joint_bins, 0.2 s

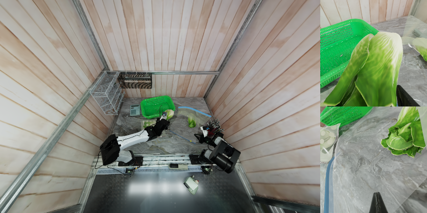R joints -43 68 17 -36 -61 -52, 198 -286 51, 62 63 -47, 41 -77 -49, 0. L joints -58 80 51 -2 -32 -17, 289 9 194, 83 -34 -44, -38 -92 -1, 64. Camera -128 64 886, 63 -2 -77, -2 -100 0

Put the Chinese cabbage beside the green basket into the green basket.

128 127 127 129 128 130 0 141 134 142 115 133 128 159
